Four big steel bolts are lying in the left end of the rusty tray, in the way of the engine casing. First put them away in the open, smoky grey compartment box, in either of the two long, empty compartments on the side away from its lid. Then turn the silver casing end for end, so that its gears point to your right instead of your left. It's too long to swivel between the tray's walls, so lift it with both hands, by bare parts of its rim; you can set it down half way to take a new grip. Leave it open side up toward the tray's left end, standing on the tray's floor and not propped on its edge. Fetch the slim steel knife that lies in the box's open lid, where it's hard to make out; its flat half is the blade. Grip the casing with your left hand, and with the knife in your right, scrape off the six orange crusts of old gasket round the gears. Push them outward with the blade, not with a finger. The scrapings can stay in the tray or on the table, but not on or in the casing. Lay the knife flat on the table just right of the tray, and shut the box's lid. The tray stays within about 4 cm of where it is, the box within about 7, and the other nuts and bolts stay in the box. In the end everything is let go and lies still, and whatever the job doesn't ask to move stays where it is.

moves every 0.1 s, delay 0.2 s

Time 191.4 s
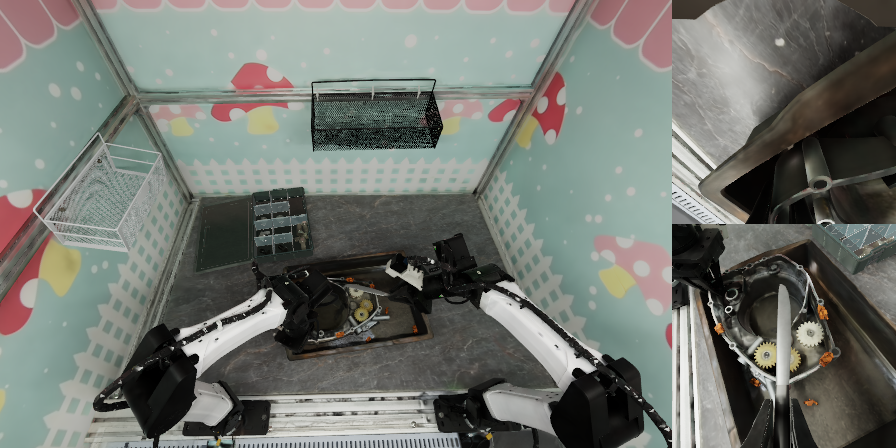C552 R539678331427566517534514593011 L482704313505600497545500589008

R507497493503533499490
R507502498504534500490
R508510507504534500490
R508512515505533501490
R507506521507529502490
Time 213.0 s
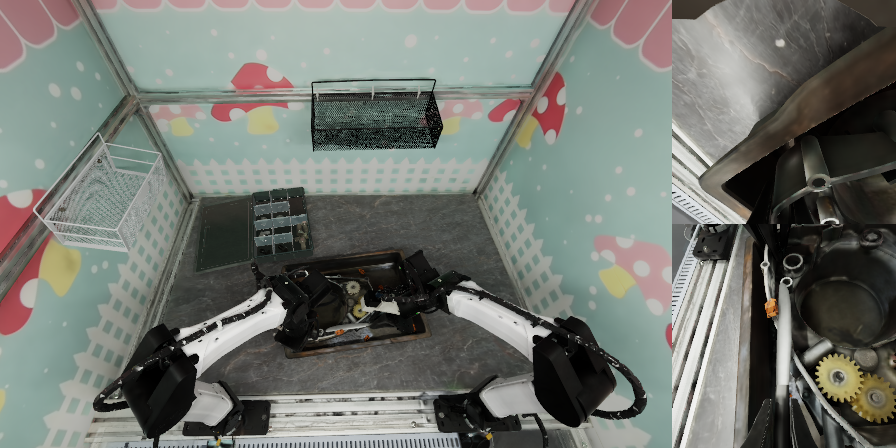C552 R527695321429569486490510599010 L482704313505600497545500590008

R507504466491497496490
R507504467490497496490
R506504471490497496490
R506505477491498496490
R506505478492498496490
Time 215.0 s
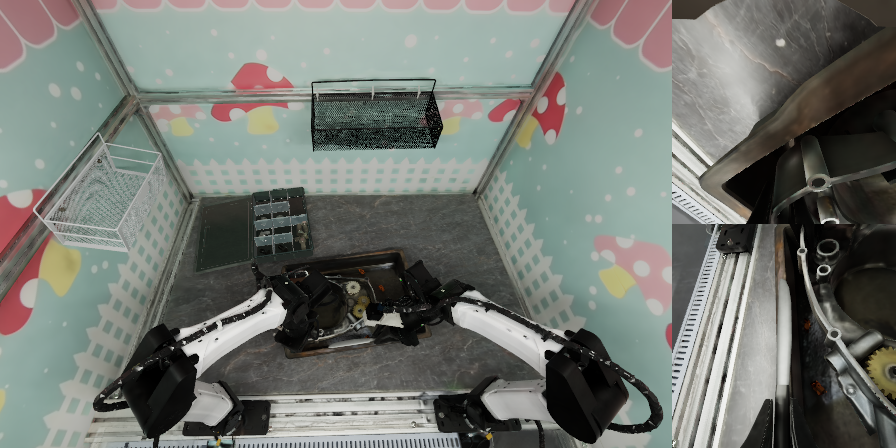C552 R529696311432571479488518598010 L482704313505600497545500589008

R504486500 L500500500500500500519
R507471501 L500500500500500500519
R511459500 L500499500500500500516
R510471495 L502500501
R521485495497506498490 L503488502
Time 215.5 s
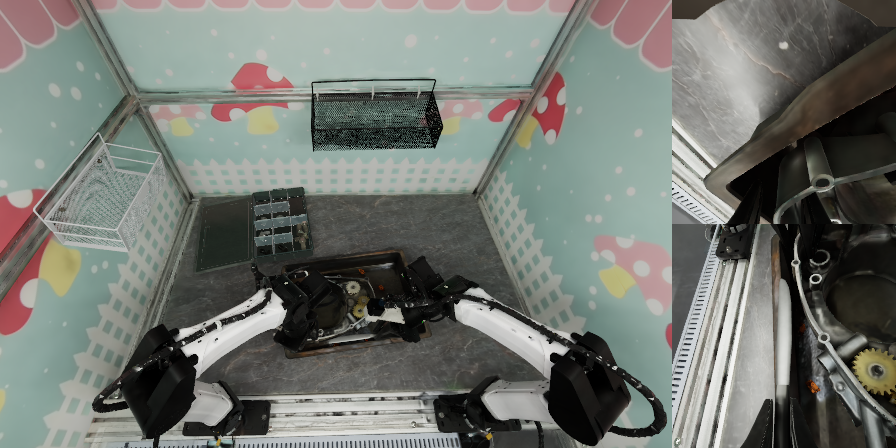C552 R529690314431570482490516598010 L481704312504600497545501589025

R531496498496513497490 L503476502
R541499506498519498490 L502466502
R544503508498522497490 L498464500
R532510503496516497490 L495477497
R531511504495516496490 L486482500501498502500
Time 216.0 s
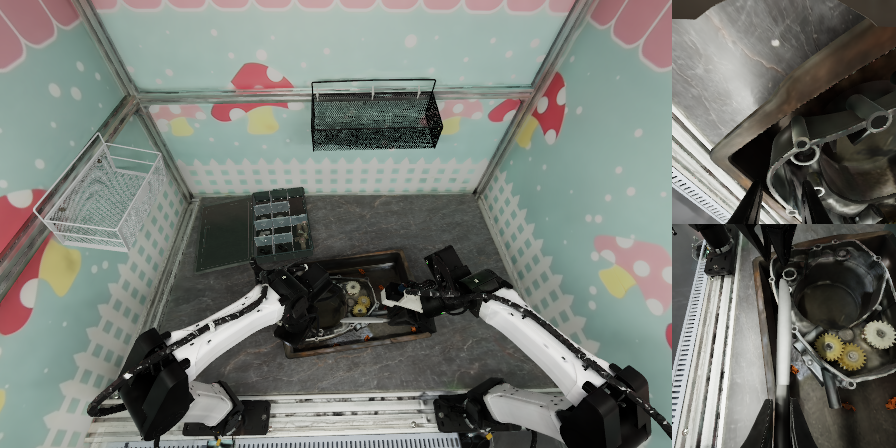C552 R538680318427569496505510599010 L482696314506600499545498589026

R535512507496518496490 L478484505505496501500
R530512505496515496490 L481486506506497500500
R532511506497516497490 L477486511510496499500
R534511507497518497490 L472489514512495500500
R529512505497515497490 L476495513509496500500
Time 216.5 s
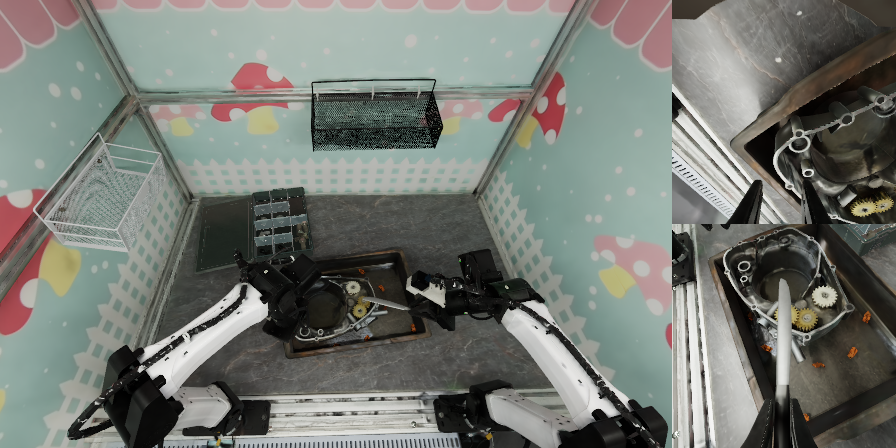C552 R551678324428568515528508596010 L477688315507600504541493591026

R530511506497516498490 L474496514510496501500
R533511509497518498490 L473497516512496501500
R529512507497516498490 L477499514510497501500
R530510509498517498490 L476498518512496500500
R532509511499518498490 L476499523514496499500
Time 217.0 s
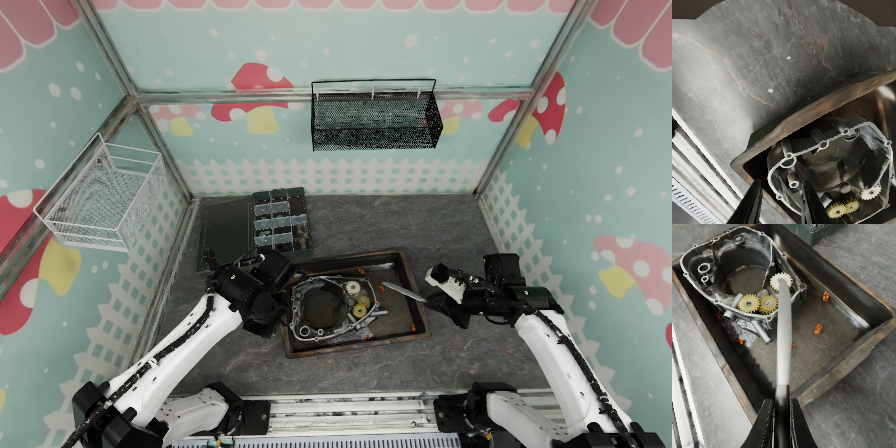C552 R563678329434568532549507587010 L465683318506598518533481593026

R529509511499515498490 L481502521511497499500
R530511513500517498490 L480502524513497499500
R531512516500519499490 L479502529515497499500
R534517520501524499490 L473507534518495499500
R534519525502526498490 L471507539521495498500
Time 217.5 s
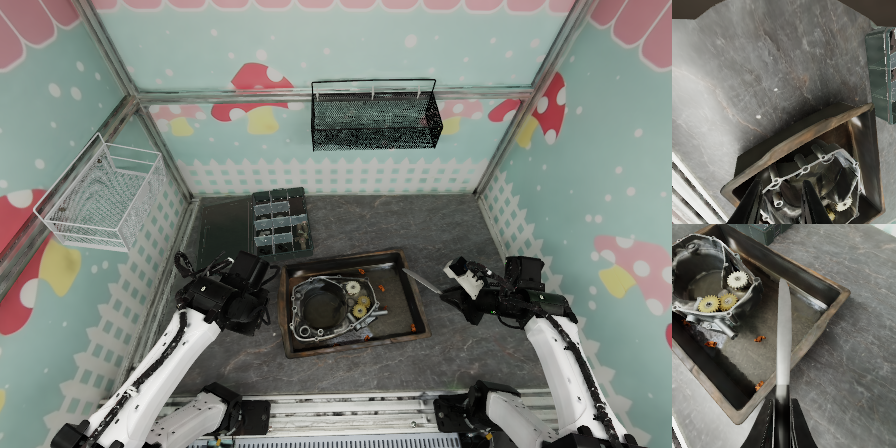C552 R573678334442567546566506575010 L455682323505595531525469592026

R527526529502527498490 L473508542522496498500
R523530533503529498490 L475508546523497498500
R518535536505530498490 L478506548524498497500
R516536538506531497490 L478505550525498497500
R516521532507525497490 L487498541521500498500
